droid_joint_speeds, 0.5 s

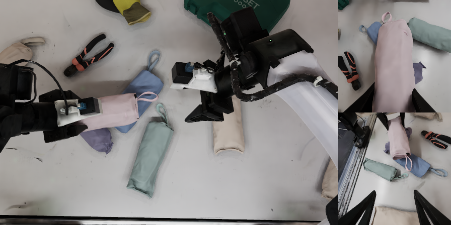R joints 22 113 89 -60 -45 -64, 313 -44 136, -22 68 -70, 97 8 -22, 77. L joints -6 85 51 -41 28 71, 287 195 95, 20 -51 -84, -97 -19 -11, 50. Camera 160 -4 737, 21 0 -98, 1 -100 0

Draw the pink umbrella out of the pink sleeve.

[0.00, 0.00, 0.00, 0.00, 0.00, -0.01, 0.21, 0.11, 0.17, 0.18, -0.20, 0.08, 0.33, 0.90]
